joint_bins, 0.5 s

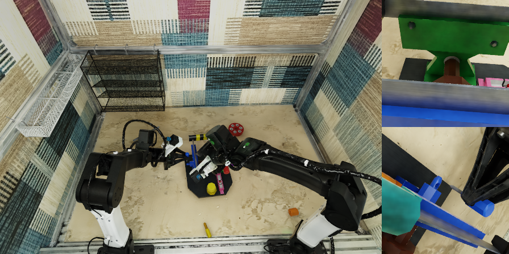R joints 49 91 73 -33 1 -90, 290 14 177, 43 46 -78, 52 58 63, 59. L joints -11 102 52 2 66 43, 341 85 118, 10 -94 -31, -99 -13 5, 14. Camera -147 70 872, 65 -2 -76, -4 -100 -1

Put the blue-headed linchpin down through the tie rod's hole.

128 128 128 128 128 128 161 128 129 127 129 128 128 1
